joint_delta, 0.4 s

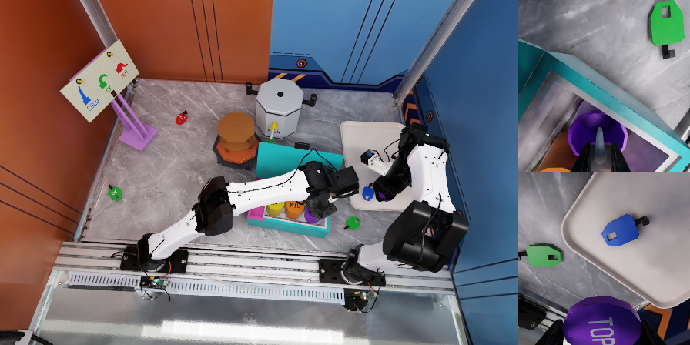R joints -18 85 70 -77 5 -60, 225 -394 137, -5 -8 -100, 67 -74 2, 58. L joints -71 140 135 -72 -1 -9, 177 -192 92, 11 -21 -97, -88 -48 0, 17. Camera -141 -9 913, 46 1 -89, 6 -100 2

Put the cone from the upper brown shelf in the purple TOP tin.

R500500500500500500497 L501495455536501512497
